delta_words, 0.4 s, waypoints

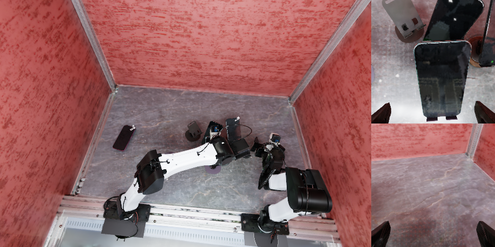R 419 872 454, 24 27 93, 97 1 -25, 95. L 134 806 371, -4 84 54, 100 -1 8, 94. Camera 961, 1 84 54, 100 -1 0

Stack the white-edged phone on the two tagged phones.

R right 0 L right 7 up 4 away 1 tipaway 5 ccw 3 tipleft 2 open 1
